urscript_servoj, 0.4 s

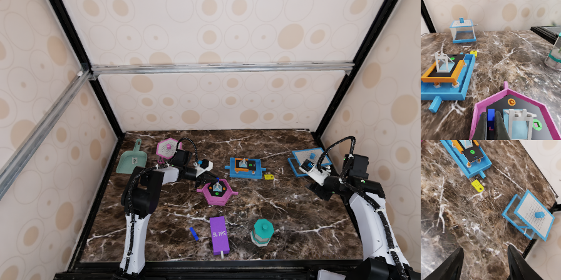R joints -17 73 64 -47 -23 -65, 329 -337 197, 60 23 -77, 70 -62 36, 51. L joints -14 130 80 -2 72 51, 414 31 68, -5 -97 -25, -100 6 -1, 6. Camera -109 38 907, 67 2 -74, 2 -100 -1
servoj([-0.2957, 1.2770, 1.1217, -0.8240, -0.4076, -1.1329]) # right
rq_move(115) # right
servoj([-0.2499, 2.2703, 1.3905, -0.0384, 1.2499, 0.8983]) # left
rq_move(238) # left

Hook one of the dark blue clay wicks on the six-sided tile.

rq_move(114) # right
servoj([-0.2515, 2.3023, 1.3879, 0.0014, 1.2490, 0.8928]) # left
rq_move(255) # left
